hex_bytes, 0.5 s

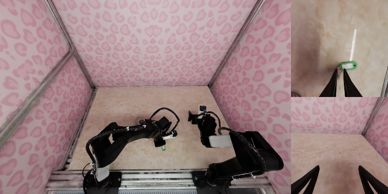R 364 703 437, 6 29 95, 100 -6 -4, 91. L 103 772 247, 35 94 -5, 14 -10 -98, 15. Camera 800, -1 77 64, 100 1 0

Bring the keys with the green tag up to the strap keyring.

8008008008008008000007EA8108047FB7F2800FFF
